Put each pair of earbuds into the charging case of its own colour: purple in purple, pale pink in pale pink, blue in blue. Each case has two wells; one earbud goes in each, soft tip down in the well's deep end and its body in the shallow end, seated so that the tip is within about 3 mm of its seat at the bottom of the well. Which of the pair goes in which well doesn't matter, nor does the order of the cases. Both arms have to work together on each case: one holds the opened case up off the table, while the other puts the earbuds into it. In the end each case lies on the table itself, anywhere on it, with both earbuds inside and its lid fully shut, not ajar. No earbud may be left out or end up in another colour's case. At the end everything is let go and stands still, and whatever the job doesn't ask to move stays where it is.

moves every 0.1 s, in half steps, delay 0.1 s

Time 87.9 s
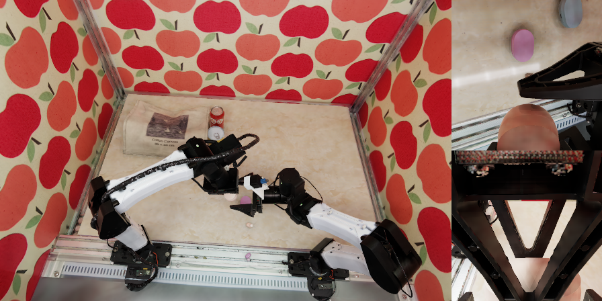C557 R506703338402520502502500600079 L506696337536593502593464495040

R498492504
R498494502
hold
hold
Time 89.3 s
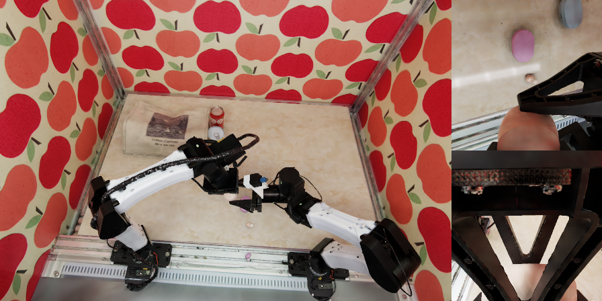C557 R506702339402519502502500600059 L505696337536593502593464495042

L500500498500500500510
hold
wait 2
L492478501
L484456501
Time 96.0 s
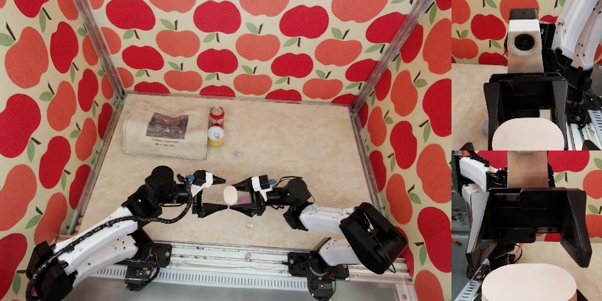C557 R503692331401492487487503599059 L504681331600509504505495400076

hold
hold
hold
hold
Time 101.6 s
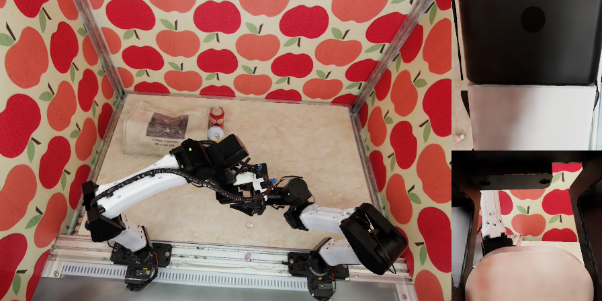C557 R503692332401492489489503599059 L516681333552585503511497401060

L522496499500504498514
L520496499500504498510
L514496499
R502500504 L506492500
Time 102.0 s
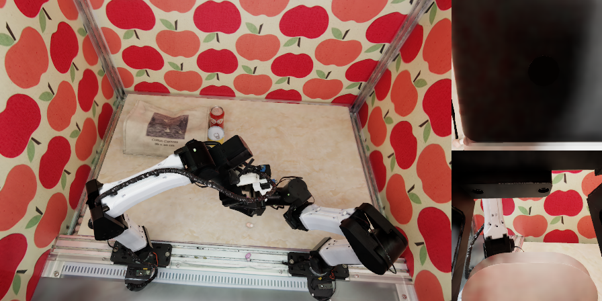C557 R503691331401492488488502599059 L519682333552585502510497401070

R502502504 L504492500
R502502504 L502494498
R500502504 L490482497
L480470495
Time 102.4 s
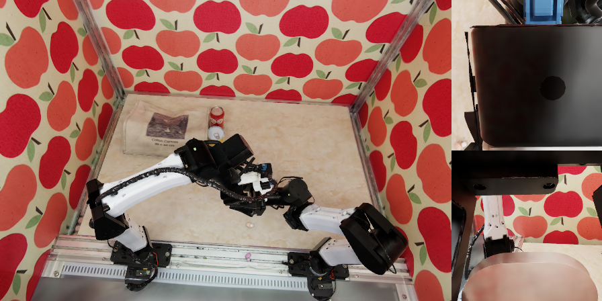C557 R503691331401491488488501599059 L520681334553585503510497400070

L470458496
L462458494
L466478494496502506500
L472496496496502506500
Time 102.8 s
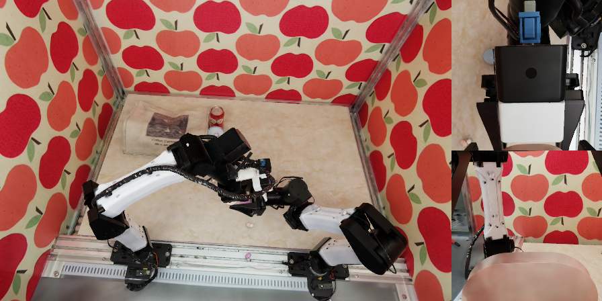C557 R503691331401491488488501599059 L518673333555583503509498400070

L480508495496502506500
L484508497496502506500
L486506497
L486506499
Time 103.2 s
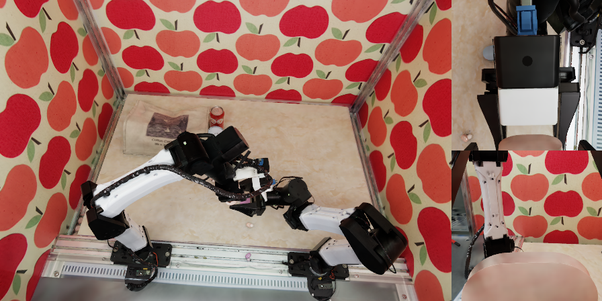C557 R503691331401492488488501599059 L516673333554584503508498400070

L490504499
L494502500
hold
hold
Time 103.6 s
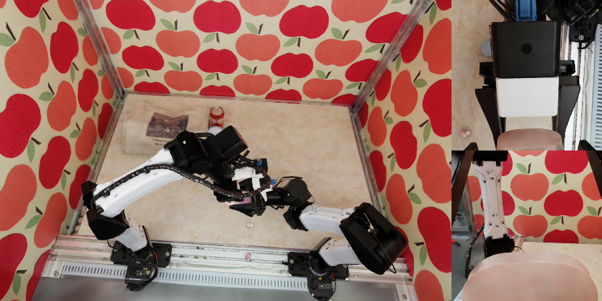C557 R503691331401492488488502599059 L515673332552585501508497400070

hold
hold
L478506493500516504479
L457512489503534508479
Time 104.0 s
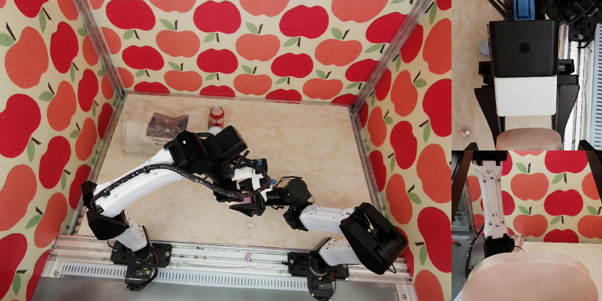C557 R503692331401492488488502599059 L515673332552585501507497400065

L430514504506544508489
L411512520508548503500
L415524544510544497500
L427540555510544493500
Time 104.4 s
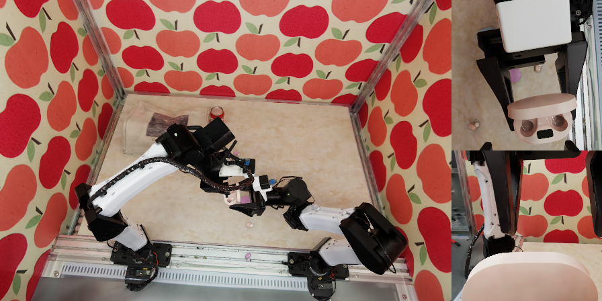C557 R503691331401492488488502599059 L505675337549587496493499400050

L454576559507546492500
L474600564503546490500
L490614569503546486500
L501622576503544484500
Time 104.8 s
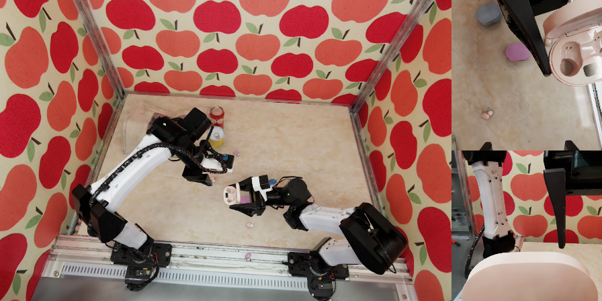C557 R503691331401492488488502599059 L495687348549587489478500402050

L505624580505542478500
L505622580504540476500
L503622578504536472500
L501622576504534470500
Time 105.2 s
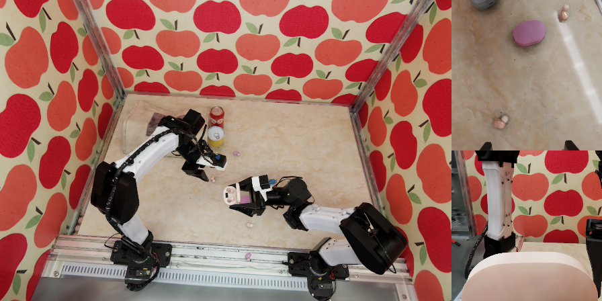C557 R503691331401492488488502599059 L493708361552583480463500407050

L494620565500526472500
L492614557498520476500
L494588536497514480500
L497564520495510484500
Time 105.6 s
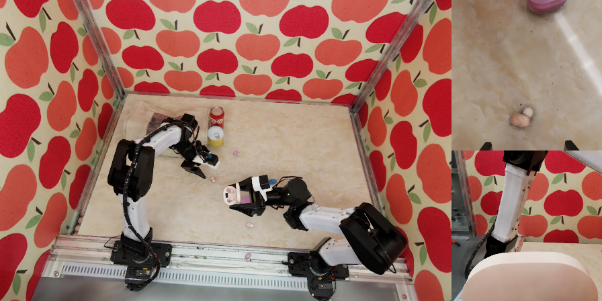C557 R503691331401492488488502599059 L490728373557578474454503411050

L504532506495506488500
L506512496496504492500
L507504492494502494500
L505502490494502494500
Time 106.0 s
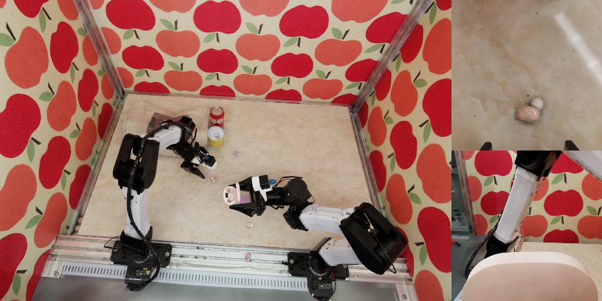C557 R503691331401492488488502599059 L489733376559576473452506412050

L505502490492502497500
L505504490492500497500
L503504490492500499500
L501502490492500499500
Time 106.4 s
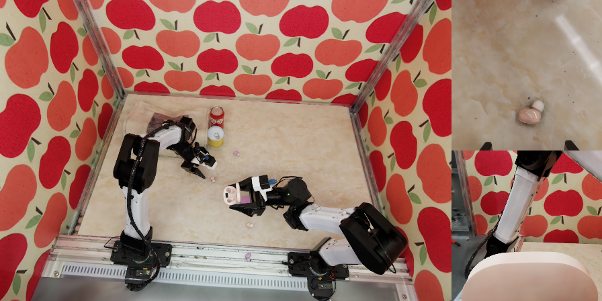C557 R503691331401492488488502599059 L490733376561574472451507413050

L501500492
L500500494
hold
hold
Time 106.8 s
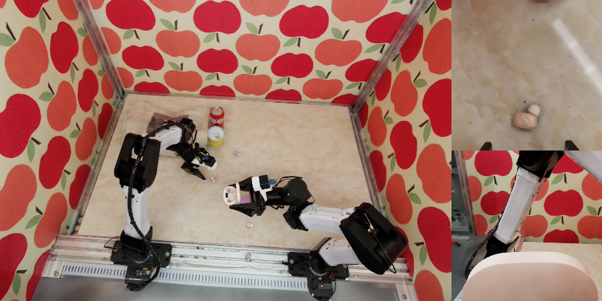C557 R503691331401492488488502599059 L490734375561573470452504413050

hold
hold
hold
L504506502500506502500
L508512501500512502500
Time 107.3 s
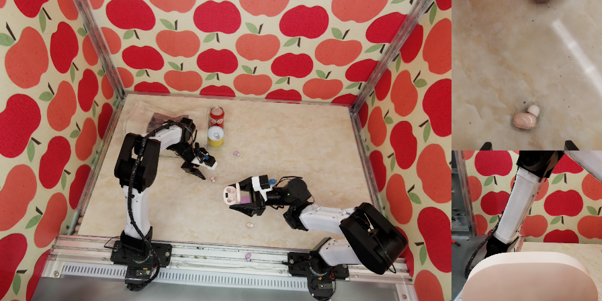C557 R503691331401492488488502599059 L490734375561573469451504413050

L514522499496516504500
L516532493492518506500
L519536485490518507500
L519538479490516507500
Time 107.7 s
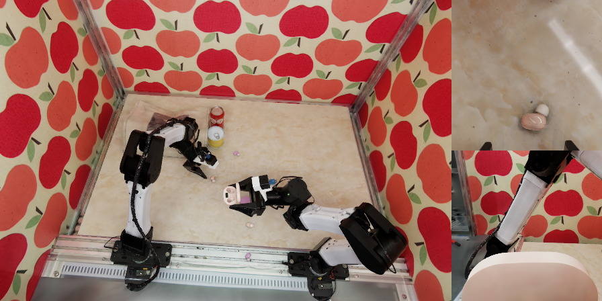C557 R503691331401492488488502599059 L492737376559572465447502415050

L513532479492512506500
L509524483494508506500
L505514490498506506500
L501508492500504504500
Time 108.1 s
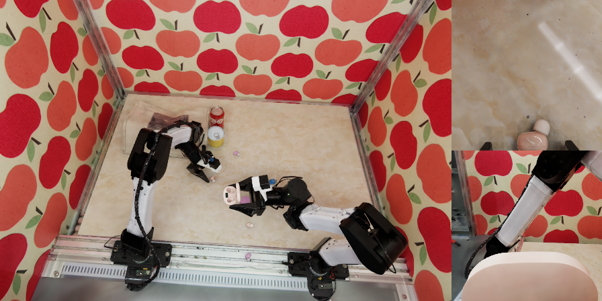C557 R503691331401492488488502599059 L494741374556572459443498418050

L502506494
L500506494
L500506494
L500506494
L500506494
L498506494
L498506496
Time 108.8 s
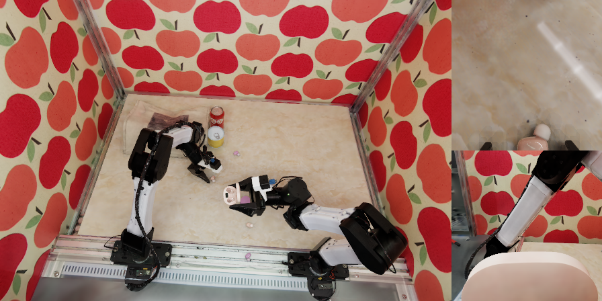C557 R503691331401492488488502599059 L495742374556572458442498419050

L496504498
L496504498
L496504498
L496504498
L496504498
L496504498
L496504498
L496504498
L496504498
L498504498
L498504498
L498502498
hold
L497502492
L497502488
L497502490498500502466
L497502492500500502466
L500502496500500502481
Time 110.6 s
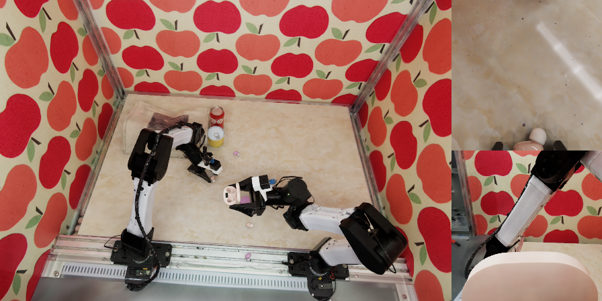C557 R503691331401492488488502599059 L495742373556571458441498419027

L498502496
L498502496
L498502496
L487492489499502510506
L479484483497504516500
L464462472508516528500
L454438465518524535500
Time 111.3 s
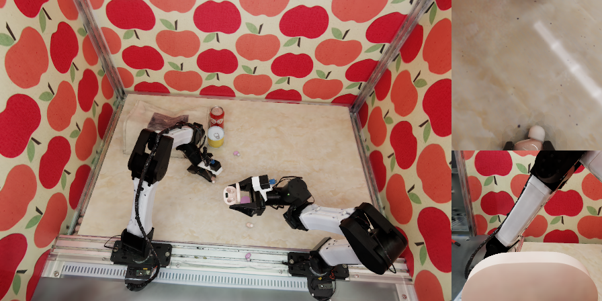C557 R503691331401492488488502599059 L493742371551574456440493420020

R511498491496498496490 L446408445537538542500
R523494483492496493490 L447382427549548541500
R537458476504498504490 L446366407559550540500
R544426469519502515490 L444366401565550540500
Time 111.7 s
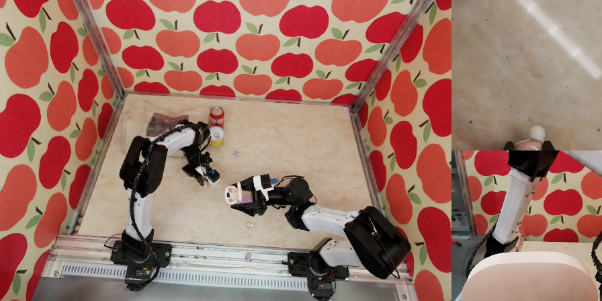C557 R505689331401492488488502599059 L487732361524590463426492433020

R513468485511498511490 L436376400569542538500
R478520503498496502490 L432382404572536533500
R461558515488494493490 L443384415578530523500
R459560515485494491490 L457382429583528511500
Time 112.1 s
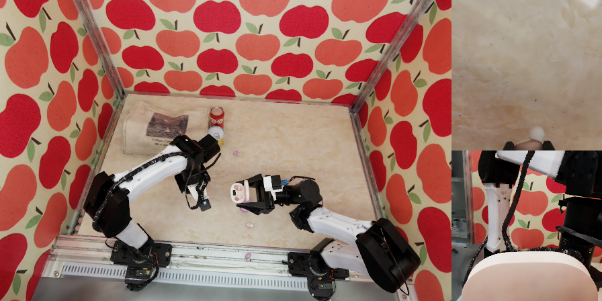C557 R506685330402488487488496599059 L480713342500600496410498456020

R478514503 L503378456586528497500
R488488501506500506490 L541376479583528487500
R496482498506502506490 L588370500581524477500
R496488496504500504490 L621360510578524465500
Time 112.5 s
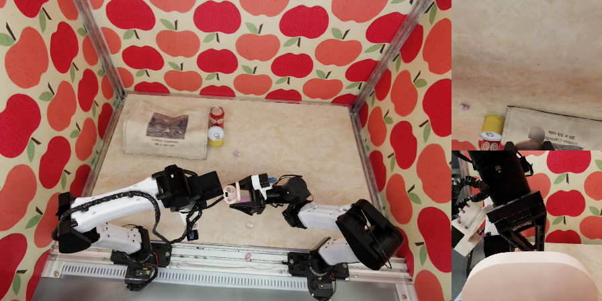C557 R503691332401491486486502599059 L481696330502593538402509484020

R498490496 L627368506566520460500
R498490496 L620378498555516456500
R498492496 L590402498538510460500
R498494496 L566420498524506464500
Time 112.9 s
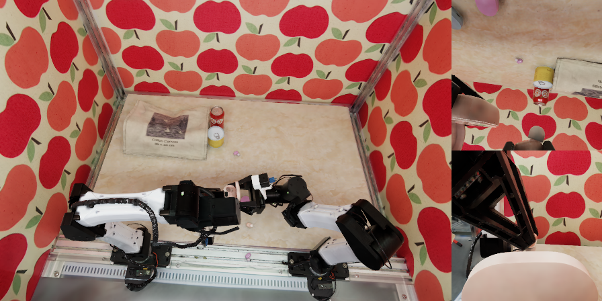C557 R503691331401491486485501599059 L499681328520575563402520506020

R500494498 L538442504512500471500
R500496500 L526456502506500476500
R502496500 L520466501501500478500
L518470499499500480500
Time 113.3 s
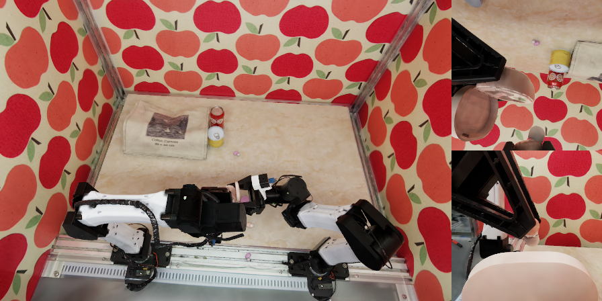C557 R502690331402490486485501599059 L503676328525568569404525510020

L516472499497500482500
L516474497497500482500
L514476497497500484500
L510484497497500488500
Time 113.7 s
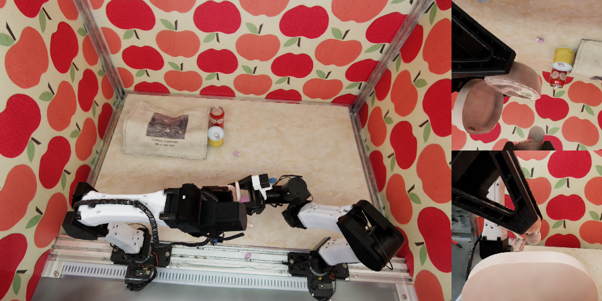C557 R502690331402490486485500599059 L505674328528567569405529510020

L504490498497500492500
L502494498
hold
hold
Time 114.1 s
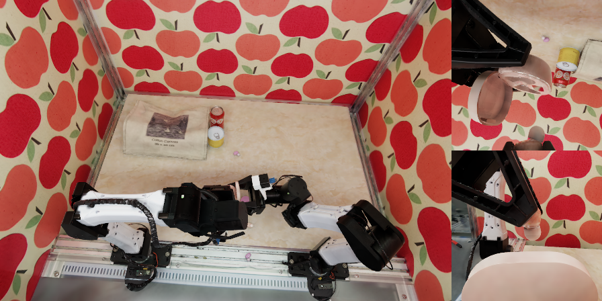C557 R502690331402490486485500599059 L506672328530566569406532510020

hold
hold
hold
hold
hold
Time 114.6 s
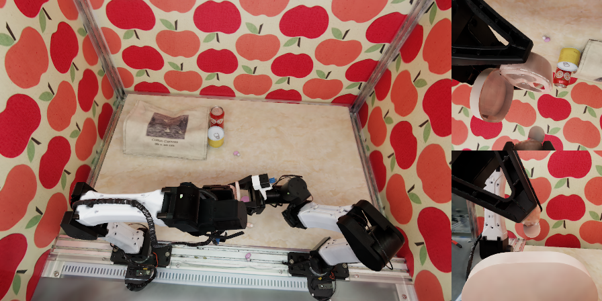C557 R502690331402490486485500599059 L506672328530566569406533510020

hold
L500508506502500500500
L503514510504502502500
L507528520506502502500
L510544525510502505500
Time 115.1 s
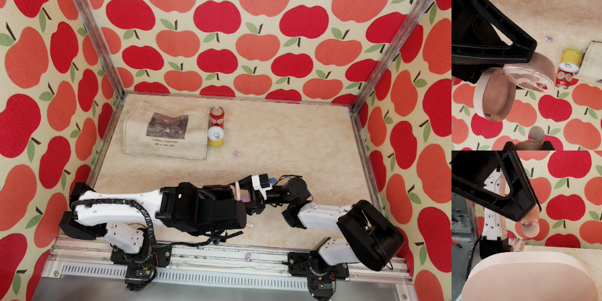C557 R502690331402490486485500599059 L506672328532565569407535510019

L514546525508502507500
L517540521508502505500
L517526515506502502500
L513522511
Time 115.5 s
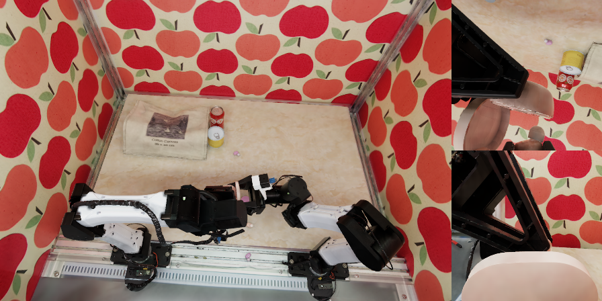C557 R502690331402490486485500599059 L507678330532564570406533512019

L507516510
L503514510504498504500
L501514510504498506500
L499514510504498508500
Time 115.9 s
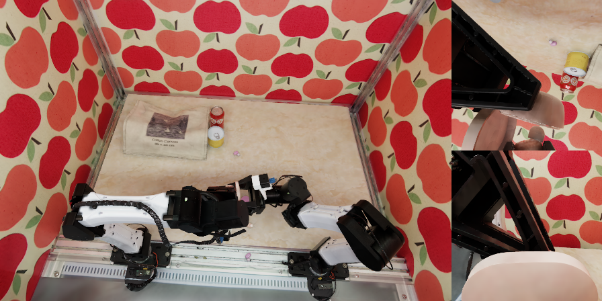C557 R502690331402490486485500599059 L509679330534563570407535513019

L497514510504498508500
L497516510504498508500
L497514508504498508500
L498510506502498506500
L500504504
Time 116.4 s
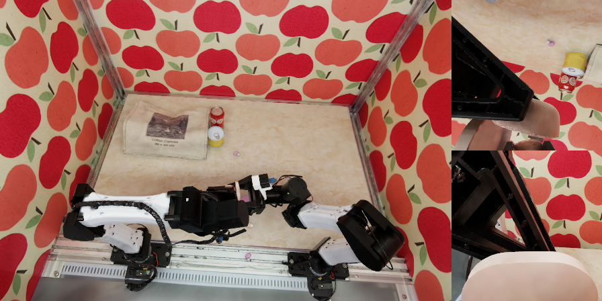C557 R502690331402490486485500599059 L509680331532563570406533513019

L500504504
hold
hold
hold
